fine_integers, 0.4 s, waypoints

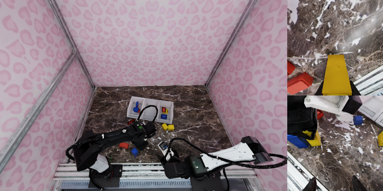R 75 -39 120, 60 50 -62, 64 -77 -1, 52. L 131 93 71, 0 0 -100, -70 -71 0, 31. Camera -116 58 889, 64 1 -77, -1 -100 -1
7456,-3872,11964,-24364,-8721,-11736,5233,13102,9256,7084,-29075,11854,79,3118

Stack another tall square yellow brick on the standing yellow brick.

7450,-3865,11950,-24357,-8712,-11735,5364,12162,9950,7426,-29218,12159,-287,0
